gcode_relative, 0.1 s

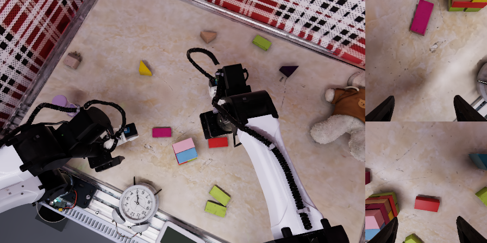R 344 -49 108, 7 8 -99, 63 -77 -2, 77. L 168 196 87, 25 -25 -93, -71 -70 0, 78. Camera 162 -9 766, 21 9 -97, 42 -91 1

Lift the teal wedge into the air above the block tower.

T1 G91 G1 X12.4 Y-4.9 Z-3.3 A0.6 B-0.6 C-0.3 S77.8
T2 G91 G1 X0.0 Y0.0 Z0.0 A0.0 B0.0 C0.0 S78.6
